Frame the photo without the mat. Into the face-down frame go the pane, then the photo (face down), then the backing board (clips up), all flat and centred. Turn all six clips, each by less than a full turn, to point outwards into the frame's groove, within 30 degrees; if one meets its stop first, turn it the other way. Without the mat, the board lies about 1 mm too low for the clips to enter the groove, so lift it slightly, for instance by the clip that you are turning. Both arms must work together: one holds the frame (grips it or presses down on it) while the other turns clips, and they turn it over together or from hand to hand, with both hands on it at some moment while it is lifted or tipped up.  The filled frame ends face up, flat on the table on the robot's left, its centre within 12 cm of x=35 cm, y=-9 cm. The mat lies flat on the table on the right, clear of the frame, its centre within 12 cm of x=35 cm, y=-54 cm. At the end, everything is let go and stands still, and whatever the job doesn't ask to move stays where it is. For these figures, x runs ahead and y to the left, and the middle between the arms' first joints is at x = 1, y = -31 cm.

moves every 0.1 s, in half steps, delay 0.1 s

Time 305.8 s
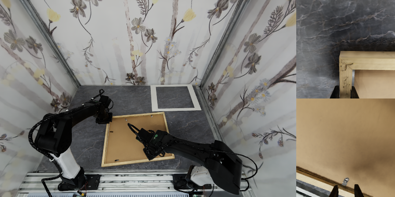C550 R509690299494600507579500562017 L429696353498599512599501511013

R427502482499430497500
R421508480497444497500
R422510478495452496500
R430508480495458496500
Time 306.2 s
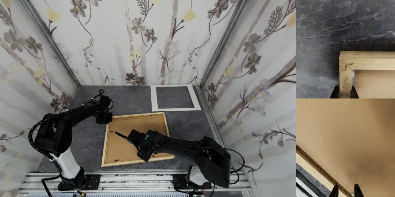C550 R497689298494600506550498586017 L429696353498599512599501511013

R427508478495458496500
R427510476496458494500
R434510477496462494500
R432512476494460493500
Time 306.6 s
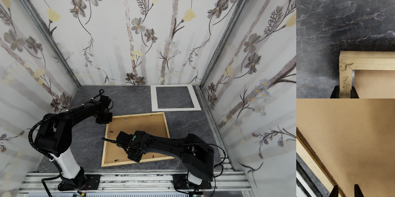C550 R484689297493600506532497595017 L429696353498599512599501511013

R433512474495458491500
R438512477495462491500
R440514473495460491500
R448516474493462490500
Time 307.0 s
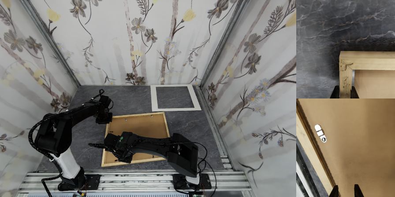C550 R472689295493600505514496599017 L429696353498599512599501511013

R451514478495466491500
R462516476495470491500
R474518475493474490500
R479520478493478490500
